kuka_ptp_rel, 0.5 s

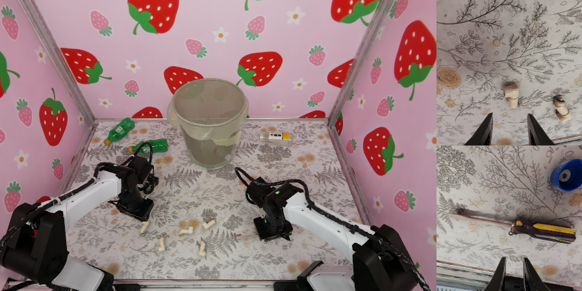R joints 35 73 46 -63 1 21, 155 -199 69, 1 -1 -100, 25 -97 2, 22. L joints -20 86 57 -61 0 4, 228 224 69, -1 0 -100, -41 -91 0, 39. Camera -146 -43 875, 64 0 -76, -1 -100 -1

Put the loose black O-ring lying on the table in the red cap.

R: PTP_REL {A1 1.10, A2 3.47, A3 -5.88, A4 9.10, A5 -0.29, A6 9.92}
L: GRIP(40.4)
